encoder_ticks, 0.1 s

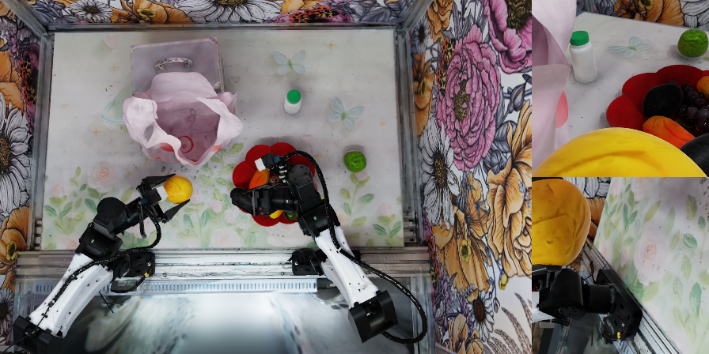R joints 25 55 35 -19 -52 39, 176 -72 215, 10 93 -37, 29 -38 -88, 93. L joints -30 36 20 1 30 13, 196 100 221, 49 -84 -22, -87 -49 -9, 75. Camera 36 -125 1410, 16 0 -99, -1 -100 0
2334,2669,2450,1837,1457,2494,93,1711,2458,2278,2064,2384,2192,75

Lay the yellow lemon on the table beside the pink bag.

2330,2683,2499,1726,1471,2377,94,1833,2392,2300,1884,2450,2227,34
